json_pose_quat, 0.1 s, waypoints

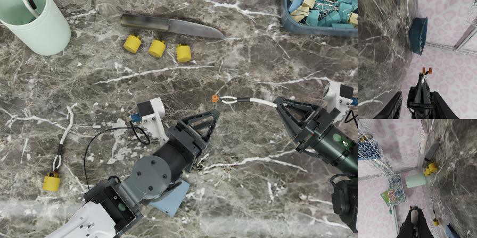R 357 -204 131, 69 70 -18, -25 0 -97, 5. L 323 -71 135, 67 -70 -24, 28 -6 96, 43. Camera 225 4 768, 16 -2 -99, -1 -100 2
{"right": {"position": [0.357, -0.204, 0.131], "rotation": [0.613, -0.681, 0.354, -0.187], "gripper": 0.005}, "left": {"position": [0.323, -0.071, 0.135], "rotation": [0.589, 0.704, 0.350, 0.184], "gripper": 0.043}}

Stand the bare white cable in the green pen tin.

{"right": {"position": [0.357, -0.204, 0.132], "rotation": [0.613, -0.684, 0.351, -0.182], "gripper": 0.000}, "left": {"position": [0.322, -0.074, 0.148], "rotation": [0.611, 0.686, 0.349, 0.184], "gripper": 0.044}}
